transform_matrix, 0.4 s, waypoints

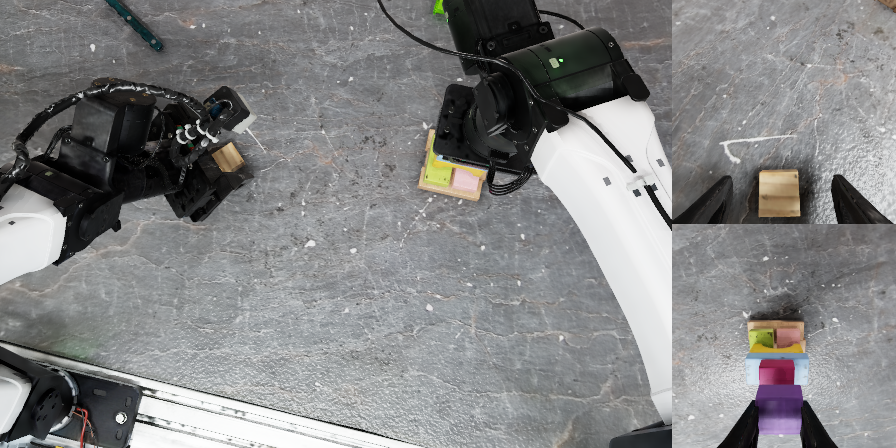R 370 -97 125, 16 -1 -99, 1 -100 1, 29. L 321 178 31, 47 -46 -75, -70 -72 0, 68. Camera 141 0 755, 17 4 -98, 23 -97 0
right matrix: 0.987 0.008 0.160 0.370 0.010 -1.000 -0.009 -0.097 0.160 0.010 -0.987 0.125; gripper: 0.029
left matrix: 0.538 -0.698 0.473 0.321 -0.526 -0.716 -0.459 0.178 0.659 -0.002 -0.752 0.031; gripper: 0.068

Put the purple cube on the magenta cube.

right matrix: 0.986 0.003 0.165 0.374 0.004 -1.000 -0.002 -0.094 0.165 0.003 -0.986 0.121; gripper: 0.000
left matrix: 0.559 -0.687 0.464 0.318 -0.528 -0.726 -0.440 0.183 0.639 0.000 -0.769 0.019; gripper: 0.069
